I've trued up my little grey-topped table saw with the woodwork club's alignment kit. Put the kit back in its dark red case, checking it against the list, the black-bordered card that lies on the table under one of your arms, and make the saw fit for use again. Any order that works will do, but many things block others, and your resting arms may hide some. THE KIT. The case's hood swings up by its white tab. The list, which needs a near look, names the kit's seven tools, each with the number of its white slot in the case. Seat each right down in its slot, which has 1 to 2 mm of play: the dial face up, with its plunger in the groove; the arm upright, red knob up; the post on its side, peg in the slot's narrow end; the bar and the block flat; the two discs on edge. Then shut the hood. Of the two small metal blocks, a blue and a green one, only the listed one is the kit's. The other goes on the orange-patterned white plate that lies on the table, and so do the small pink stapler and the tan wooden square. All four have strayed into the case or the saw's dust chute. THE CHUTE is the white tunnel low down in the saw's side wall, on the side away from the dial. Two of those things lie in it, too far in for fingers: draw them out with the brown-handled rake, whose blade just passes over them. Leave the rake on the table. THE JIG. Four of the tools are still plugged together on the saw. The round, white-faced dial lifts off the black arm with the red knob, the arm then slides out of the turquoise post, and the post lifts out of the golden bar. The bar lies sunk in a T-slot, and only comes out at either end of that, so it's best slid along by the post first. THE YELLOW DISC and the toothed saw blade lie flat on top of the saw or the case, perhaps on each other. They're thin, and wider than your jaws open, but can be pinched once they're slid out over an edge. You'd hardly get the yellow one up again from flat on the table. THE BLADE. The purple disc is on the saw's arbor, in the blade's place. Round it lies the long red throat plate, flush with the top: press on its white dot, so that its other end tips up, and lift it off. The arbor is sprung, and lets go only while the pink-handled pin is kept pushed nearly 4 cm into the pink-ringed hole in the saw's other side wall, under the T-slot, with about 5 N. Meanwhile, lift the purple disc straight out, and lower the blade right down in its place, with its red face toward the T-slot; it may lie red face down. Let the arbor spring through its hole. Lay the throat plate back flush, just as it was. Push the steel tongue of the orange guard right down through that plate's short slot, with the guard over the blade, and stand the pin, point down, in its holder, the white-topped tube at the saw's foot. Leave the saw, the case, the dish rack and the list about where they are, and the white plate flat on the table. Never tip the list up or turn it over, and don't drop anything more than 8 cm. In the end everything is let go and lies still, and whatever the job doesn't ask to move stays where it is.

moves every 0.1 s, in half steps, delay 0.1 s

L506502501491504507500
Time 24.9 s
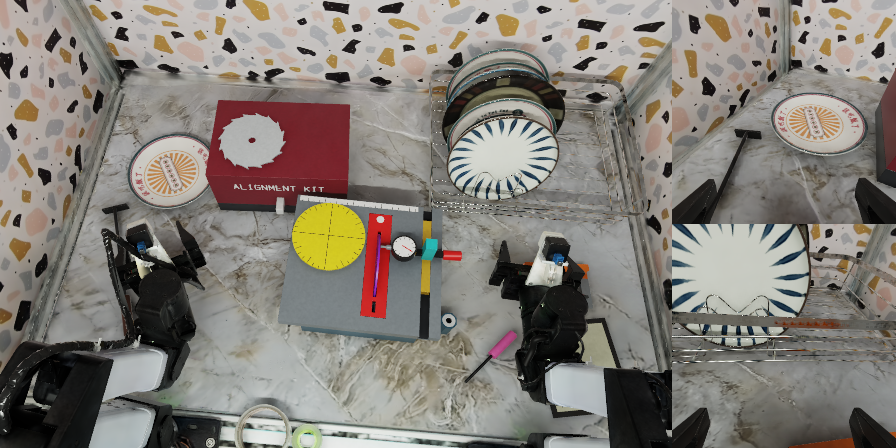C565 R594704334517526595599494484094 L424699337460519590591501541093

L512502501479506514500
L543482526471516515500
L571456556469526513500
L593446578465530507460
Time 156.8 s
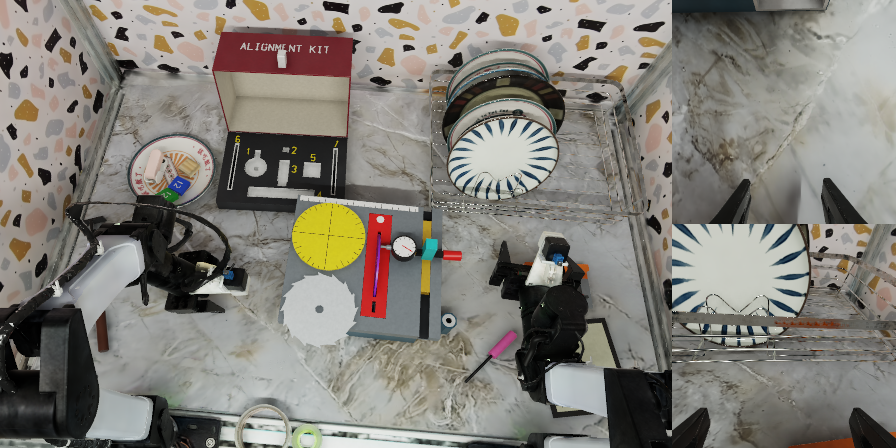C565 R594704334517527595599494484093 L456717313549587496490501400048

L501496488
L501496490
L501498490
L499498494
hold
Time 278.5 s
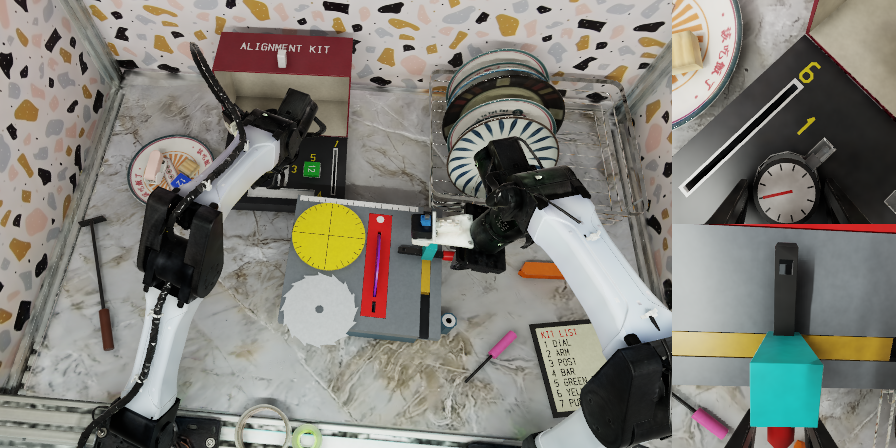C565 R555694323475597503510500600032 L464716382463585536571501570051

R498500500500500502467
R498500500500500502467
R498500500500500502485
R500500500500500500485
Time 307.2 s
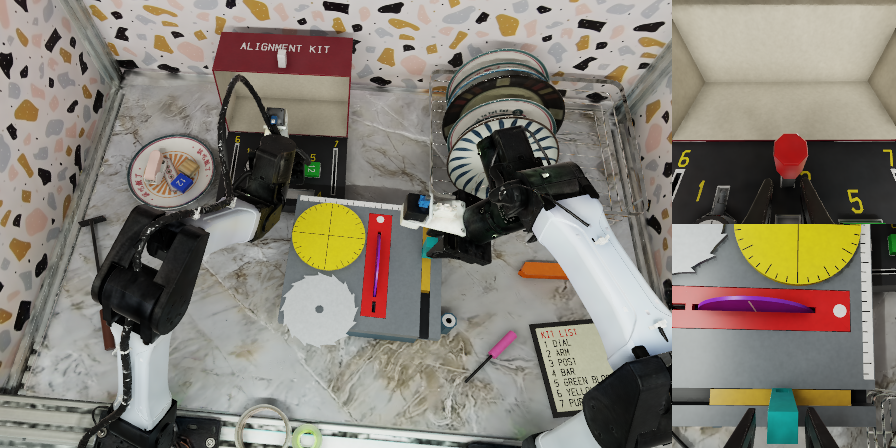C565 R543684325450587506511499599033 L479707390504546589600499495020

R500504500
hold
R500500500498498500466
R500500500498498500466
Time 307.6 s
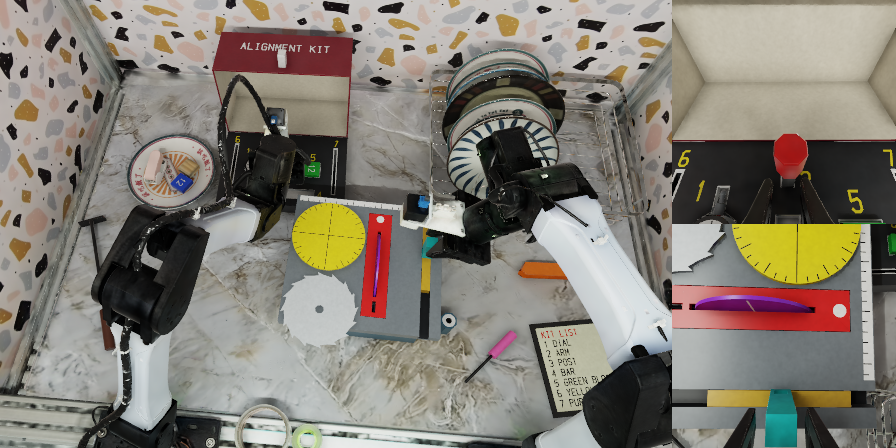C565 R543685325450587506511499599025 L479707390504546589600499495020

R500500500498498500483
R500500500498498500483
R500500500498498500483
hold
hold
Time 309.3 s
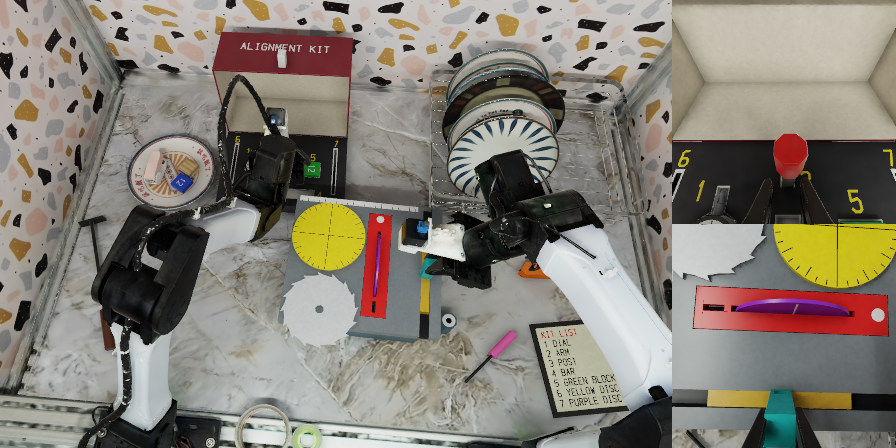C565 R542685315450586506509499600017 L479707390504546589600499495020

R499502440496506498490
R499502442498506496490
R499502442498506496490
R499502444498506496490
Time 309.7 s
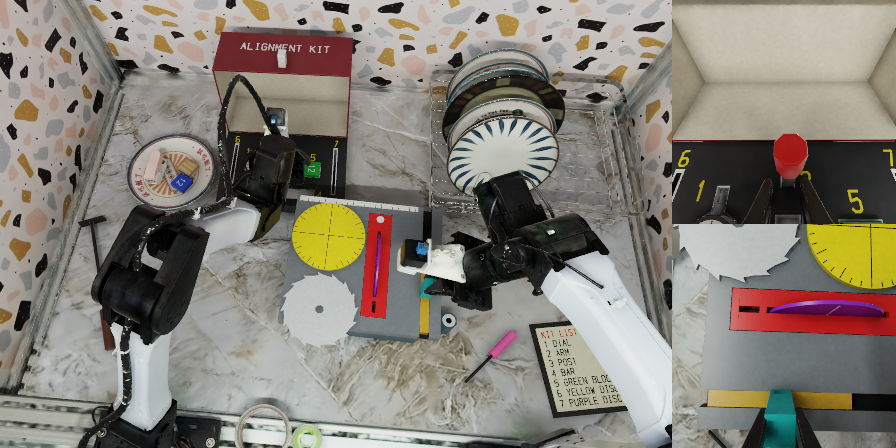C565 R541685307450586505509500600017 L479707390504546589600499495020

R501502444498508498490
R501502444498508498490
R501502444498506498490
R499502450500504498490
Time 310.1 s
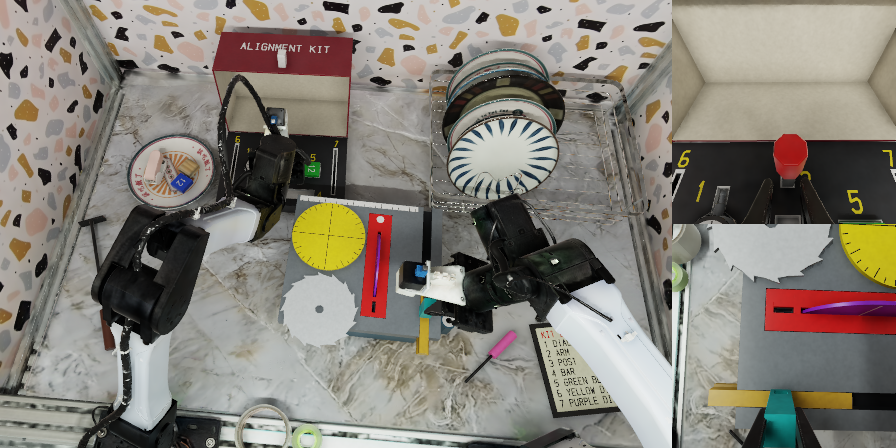C565 R540685299450587504510500600017 L479707391504545589600499495020

R500502456502502498490
R503500470
R504500482
R505500491
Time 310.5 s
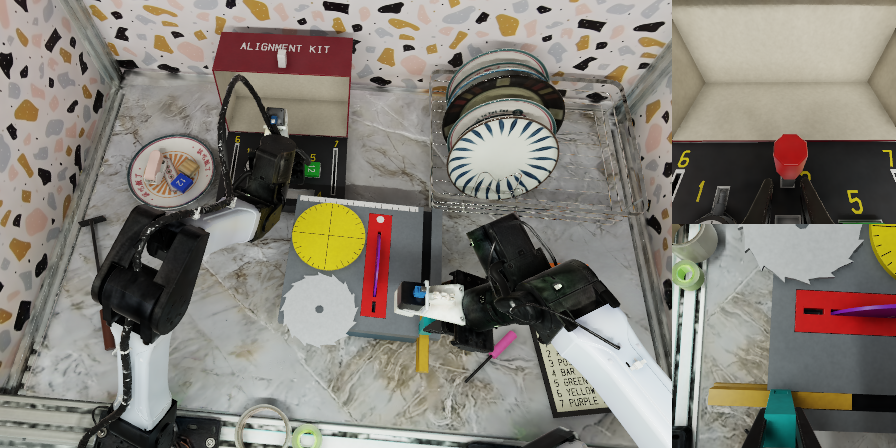C565 R539685293450587504508501600017 L479707391504545589600499495020

R503502494
R503502494
R504500496
hold
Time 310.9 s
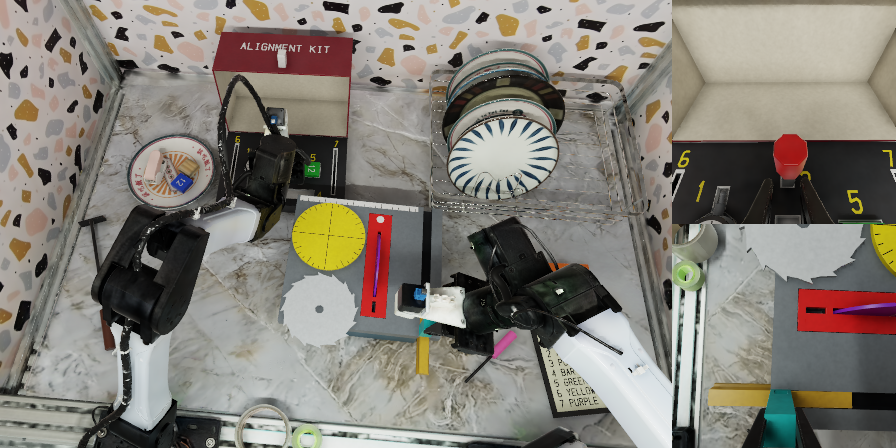C565 R539685292450587504509500600017 L479707391504545589600499495020

hold
hold
hold
hold
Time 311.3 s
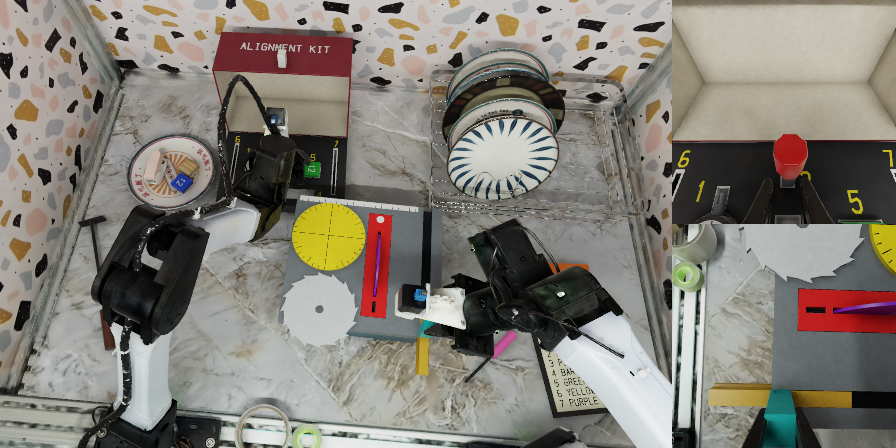C565 R539685292450587505510500599017 L479707391504545589600499495020

hold
R507486491496500498490 L501488494498504500500
R510472483492500497490 L503474488496508498500
R503444486494498503490 L506450475496514496500
R493420493499496508490 L509426465495518494500
R471386511513490529490 L516404452497528492500
R445354535527484550490 L517398444497534490500
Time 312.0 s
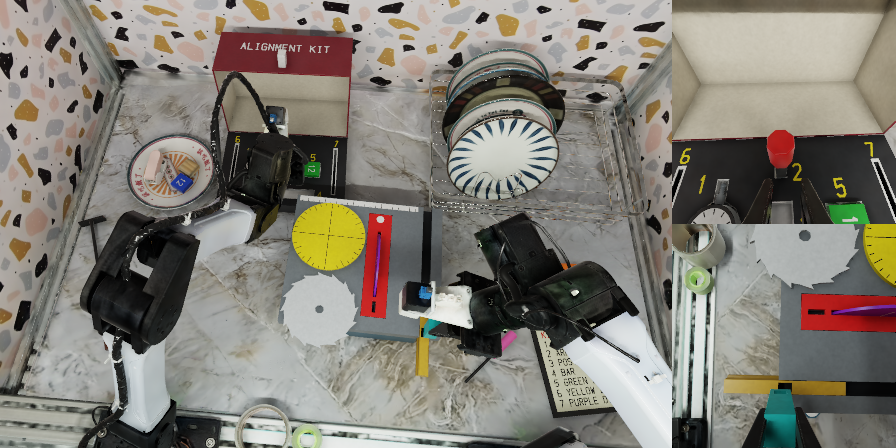C565 R540677291450587505510500599017 L481701387510546588599497490020

R432330550540478567490 L525400417497546492524
R431318561549472576490 L533400397497556494524
R443332555551470570490 L545400375504566498514
R452342549552470562490 L558396366508574499500
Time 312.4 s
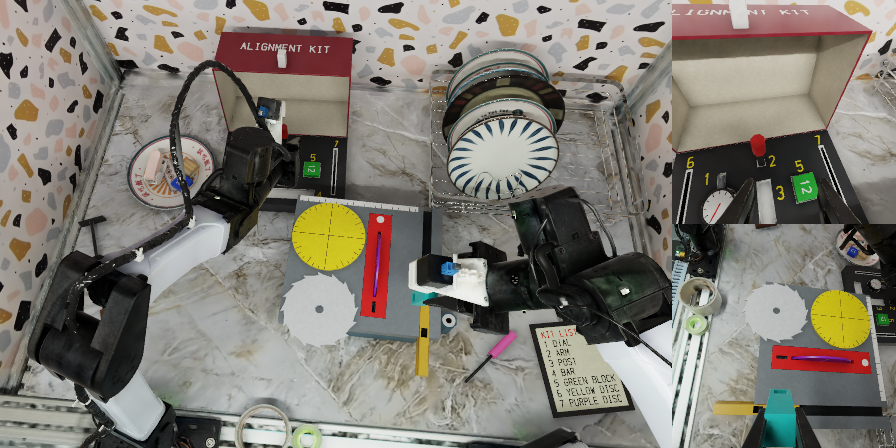C565 R534656297430570515507486599017 L484684376530543585595491471043

R465360535547472550490 L565402359516580501500
R474372526544476542490 L575410355520584502500
R482398522535482533490 L578420348524588504500
R488420519528486524490 L582422344531590505500
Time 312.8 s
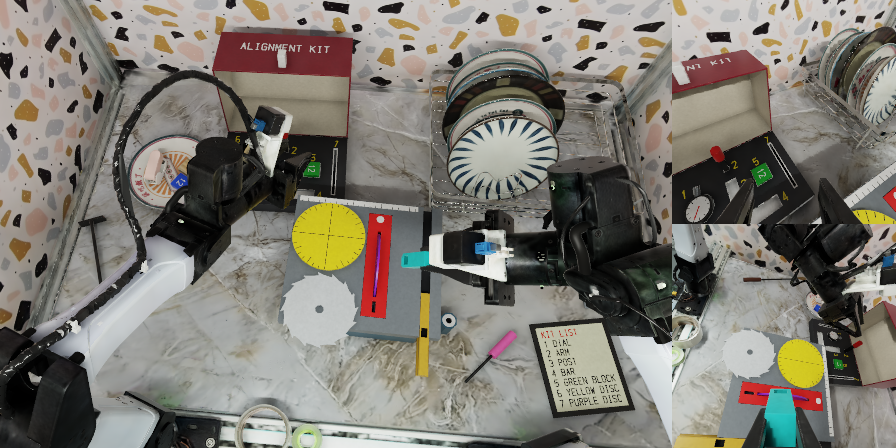C565 R531639302417552521505470595017 L492666357559533574579494440043

R489442515522488518490 L582422340536592503500
R489454513519490514490 L577422336542594502500
R489462511515490513490 L569422337546592498500
R489464511515490513490 L561420338550590495500
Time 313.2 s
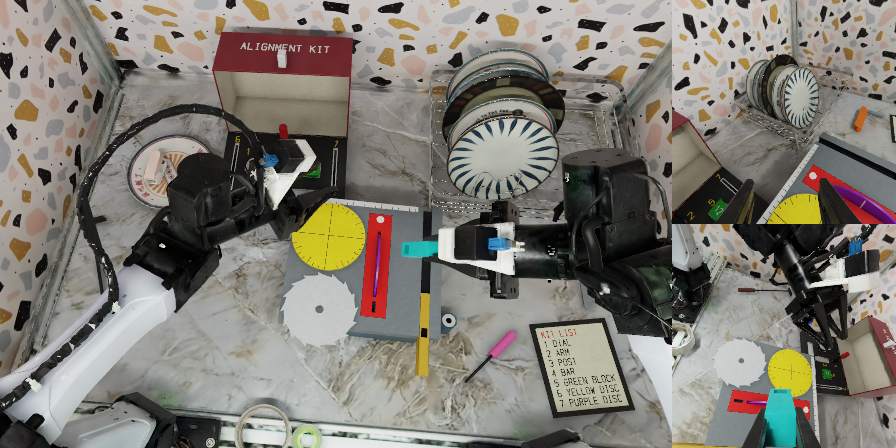C565 R531635303415548522505466594017 L504652336585520548548508413043

R489464511515490513490 L551426353550582493500
R491464511515490511490 L542426370549574491500
R491468509513492511490 L537428396543560490500
R494478505511494507490 L534424415539550488500
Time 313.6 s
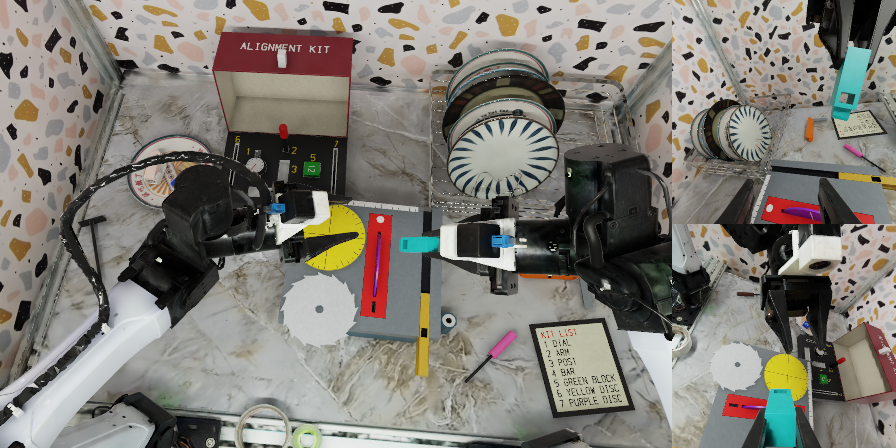C565 R530633304413545521503463593017 L512644317598511517513526404043

R496488500504498504490 L533436441529534489500
R500496500 L531454463519522492500
L520476482510514495500
L511484491506508497500
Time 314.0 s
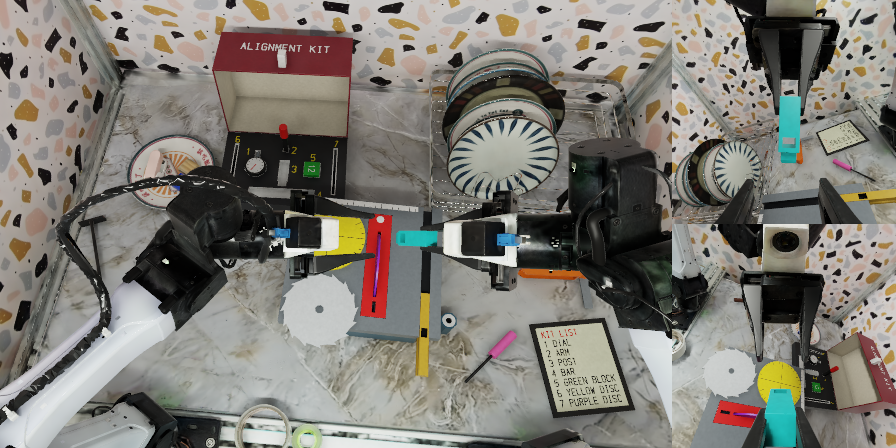C565 R529631304412542521502460591017 L517637308600506502499537407043

L503482494506506497500
L499480494506506497500
L501480494504506498500
L501480494504506498500
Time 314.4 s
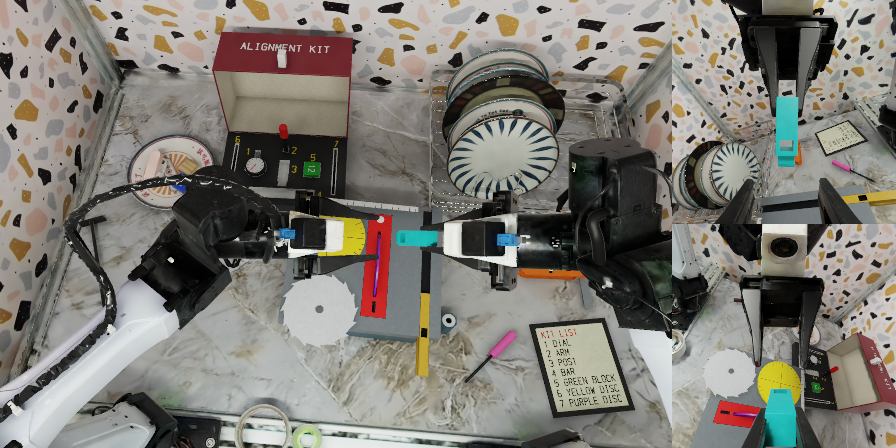C565 R529631304412542521502459591018 L518637308600506501498538407043

L501484494
L500494498
hold
hold
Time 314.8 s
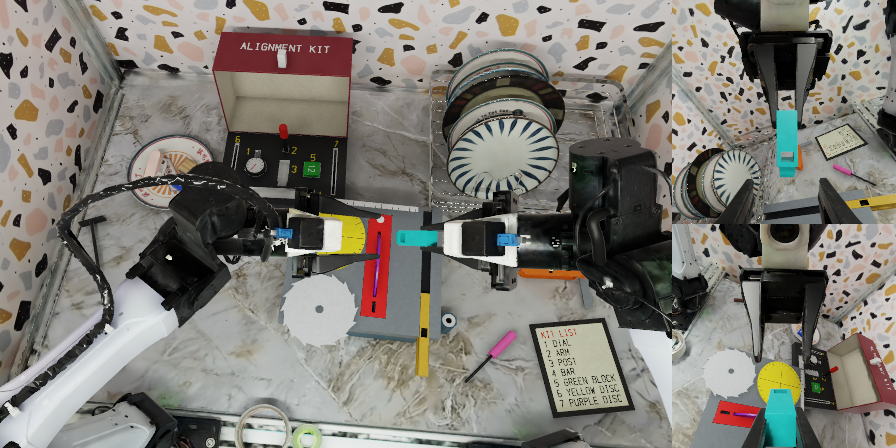C565 R529631304412542521502459591018 L518634307600504498497540408043

hold
hold
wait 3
L516500503500496498500
L533498507502492496500
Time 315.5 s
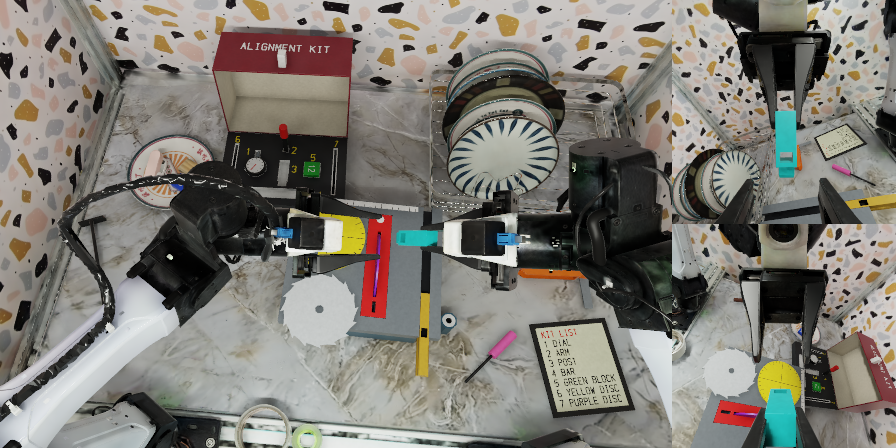C565 R529631304412542521503460592018 L518634307600504498496540408043

L541498508502492498500
L541496510502492498500
L535492509502494496500
L532494503500496496500
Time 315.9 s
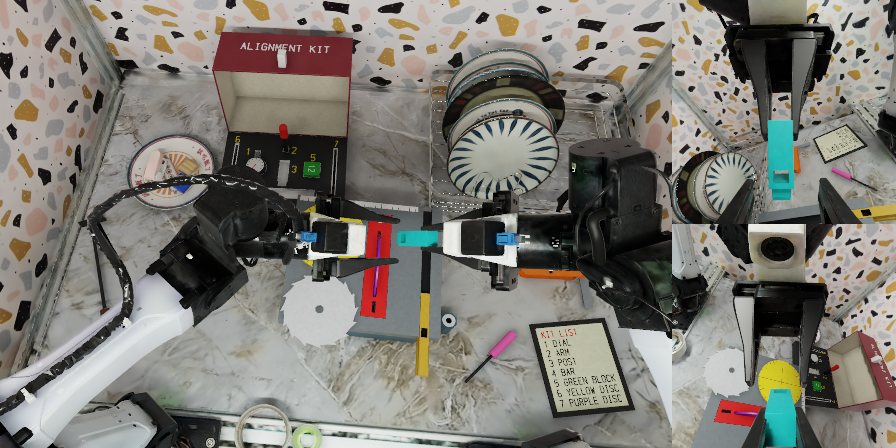C565 R529631304412542521503460592018 L525636306600505497495539408043

L522494504
L511490507
L503486508502494496500
L501486508502496496500
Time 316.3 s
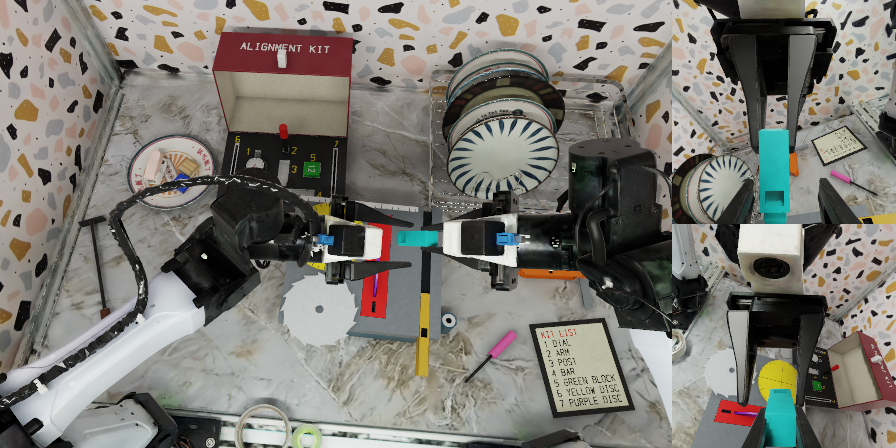C565 R529631304412542521503460592018 L528637306600506497495539408043

L501488508502496496500
L501490508
L501494506
L500494504
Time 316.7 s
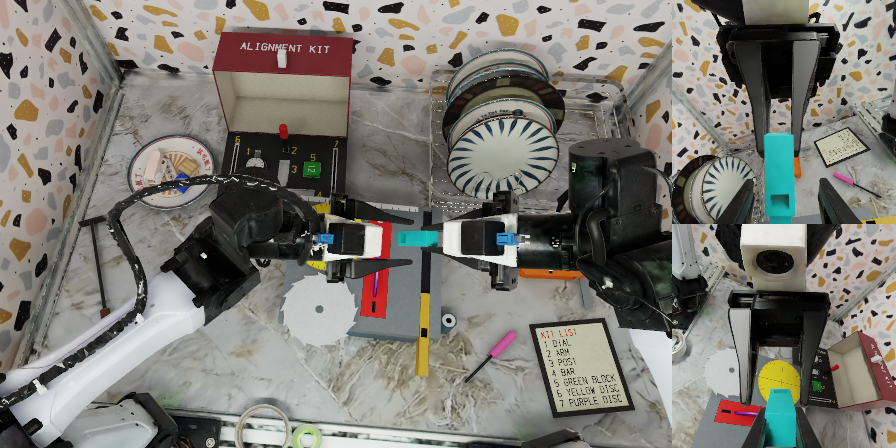C565 R529631304412542521503460592018 L528636306600505498496540408043

L500496502
hold
L500500500500500500460
L500500500500500500460
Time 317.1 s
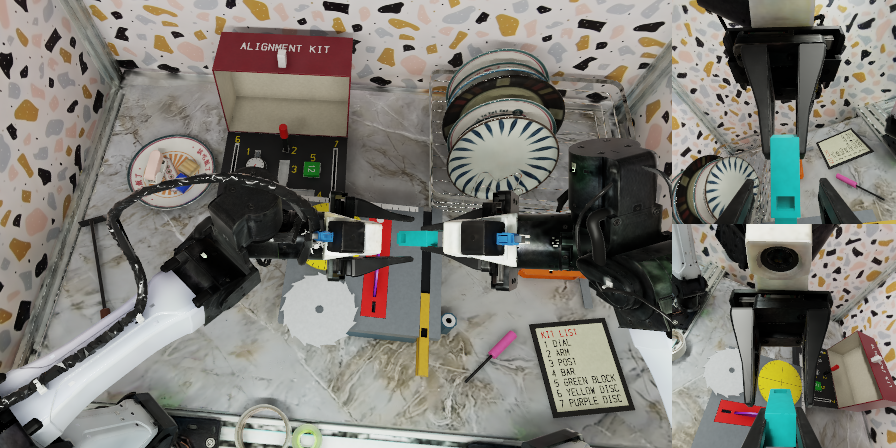C565 R529631304412542521503460592018 L528635307600504499497540408033

L500500500500500500477
L500502500500500500483
L500500500500500500483
L500502500500500500483
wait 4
R500500500502500500514
R500498500502500500510
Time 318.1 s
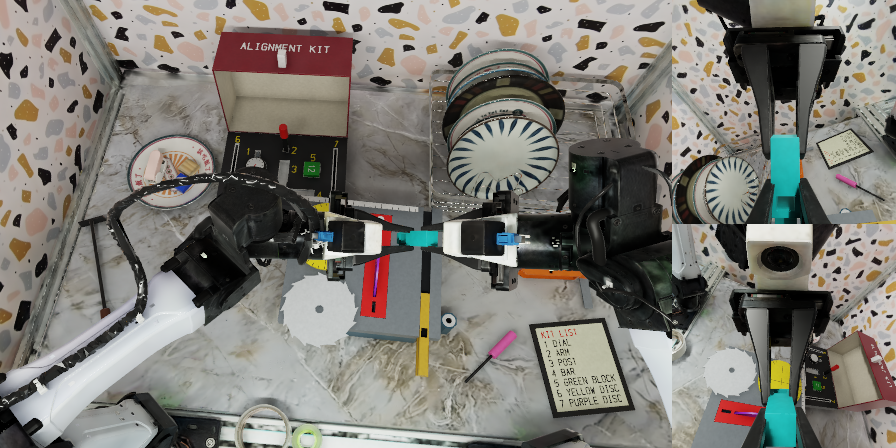C565 R529631304412542521503460592018 L528635307600504499497539408018

R500498500502500500508
hold
hold
R498502502
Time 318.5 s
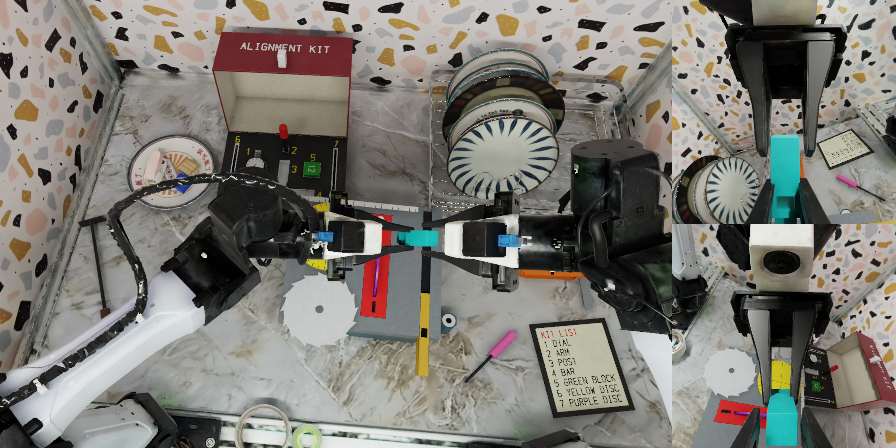C565 R530630304412542522503459591027 L528635307600504499497540408018

R498502502
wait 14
R518502480494492501500 L499522528485486509490
R536500459490486499500 L497544556469472517490
R554490455488490499500 L485578596449454531490
R558478455488492501500 L469600625435438540490
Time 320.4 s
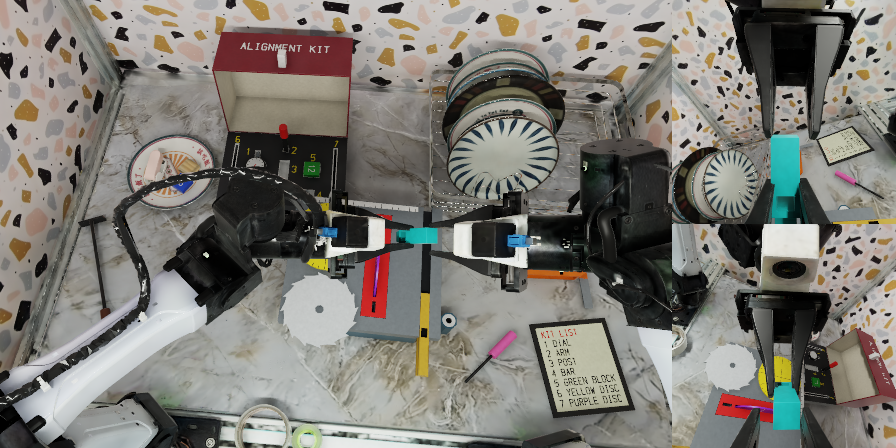C565 R533630304412543522503460591027 L528639310600508503501534406018

R569484468480514498500 L439600640430424545490
R581496481471534495500 L416588634432420542490
R588528496455562488500 L395572620435416538490
R591550508442584481500 L382562611439414534490
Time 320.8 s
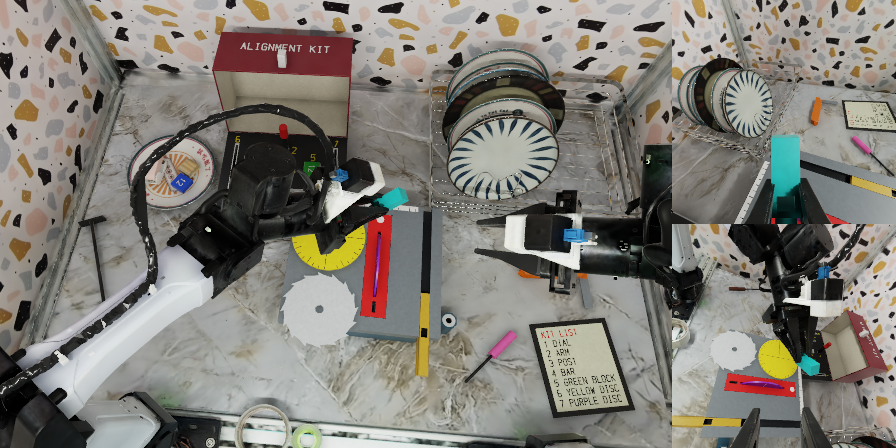C565 R546627304417546530514465593027 L520655330589534531531506405018

R586570514436594482500 L377558606442412529490
R586586522432600486500 L373556604444410525490
R587602534435602490500 L379562605450410523490
R590602544441604491500 L383566605456412520490
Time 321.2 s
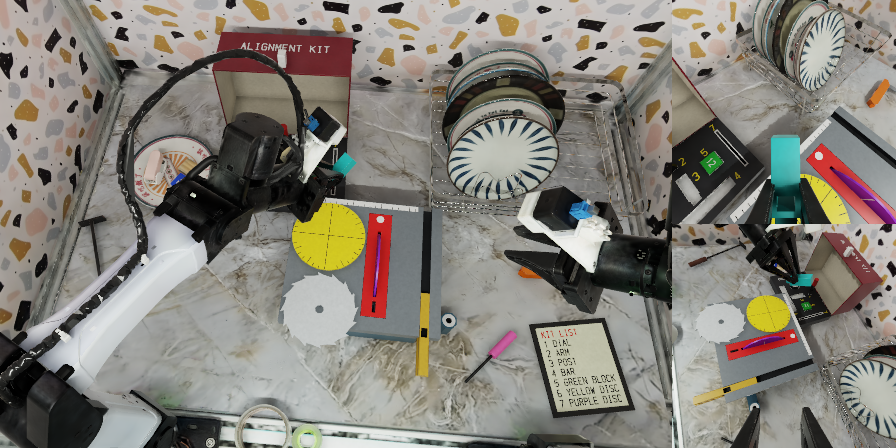C565 R558636306438564546550487586027 L504664348563557552568490428018

R593602546449606493500 L397580602463418517490
R592596544457606492500 L407588599467422517490
R588592536463602491500 L424594589473432516490
R585588530469598489500 L435594580479442516490
